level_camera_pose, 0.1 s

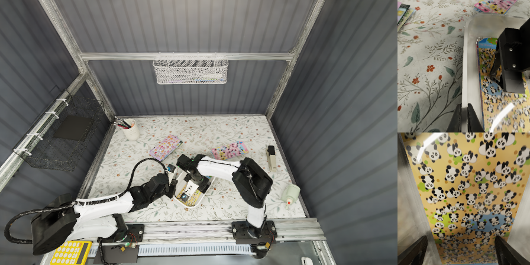R -7 842 332, 0 100 4, -82 -2 57, 83. L -121 810 338, 46 65 61, 85 -10 -52, 6. Camera 876, 0 77 64, 100 0 0
R498711333500600504418498557083 L470702335546565561585490448006

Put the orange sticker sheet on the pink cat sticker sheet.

R498711334499600506419496558084 L469703335545565561585490449000
